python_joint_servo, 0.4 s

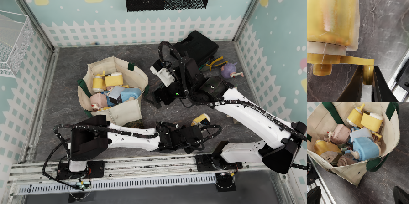R joints 44 70 70 -40 -13 9, 224 -29 264, 36 68 -64, 72 -64 -28, 94. L joints -85 112 75 -10 -14 -15, 99 -198 79, 34 -61 -72, -88 -48 -1, 9. Camera -158 1 873, 49 -3 -87, -6 -100 0
right.servo_j([0.771, 1.216, 1.216, -0.704, -0.225, 0.163])
right.gripper.move(0.094)
left.servo_j([-1.478, 1.962, 1.309, -0.180, -0.251, -0.264])
left.gripper.move(0.009)

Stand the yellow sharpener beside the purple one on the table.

right.gripper.move(0.095)
left.servo_j([-1.468, 1.971, 1.284, -0.153, -0.265, -0.264])
left.gripper.move(0.000)
